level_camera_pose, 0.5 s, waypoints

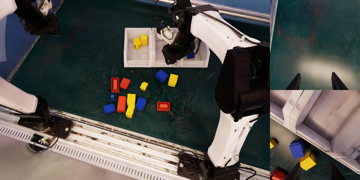R 147 597 432, -8 99 14, 82 -2 57, 48. L -331 545 518, 2 94 33, 100 -1 -3, 52. Camera 699, -1 90 44, 100 1 0
R537649358492599514582498557048 L417636380502594533600499497052

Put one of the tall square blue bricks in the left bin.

R530651351489598513572499569048
